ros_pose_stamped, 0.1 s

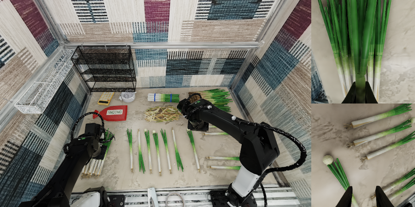R 321 -205 115, 17 -41 -90, -31 -88 35, 36. L 216 360 76, 19 25 -95, -13 -95 -27, 13. Camera -45 51 798, 63 -1 -78, -4 -100 -1
right_pose: {position: {x: 0.3205, y: -0.2053, z: 0.1154}, orientation: {x: 0.964, y: -0.138, z: 0.117, w: 0.196}}
right_gripper: {position: 0.0361}
left_pose: {position: {x: 0.2158, y: 0.3601, z: 0.0756}, orientation: {x: -0.984, y: 0.077, z: -0.086, w: 0.132}}
left_gripper: {position: 0.0128}

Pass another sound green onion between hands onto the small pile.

right_pose: {position: {x: 0.3136, y: -0.2337, z: 0.0990}, orientation: {x: 0.926, y: -0.337, z: 0.049, w: 0.164}}
left_gripper: {position: 0.0108}
